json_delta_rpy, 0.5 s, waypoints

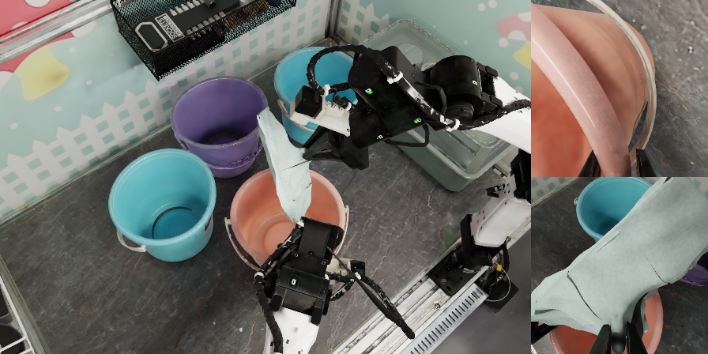R 282 -29 367, 49 53 -69, 73 -68 0, 9. L 197 68 174, 41 -29 -87, -70 51 -50, 19. Camera 7 286 962, 41 -32 -86, -62 -79 0

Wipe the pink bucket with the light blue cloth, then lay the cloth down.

{"right": {"position": {"x": -13.7, "y": -68.0, "z": -1.7}, "rotation": {"roll": 0.1, "pitch": -0.3, "yaw": -10.3}, "grip": 0.00}, "left": {"position": {"x": 0.0, "y": 0.0, "z": -3.2}, "rotation": {"roll": 0.1, "pitch": -0.2, "yaw": 0.1}, "grip": 0.07}}
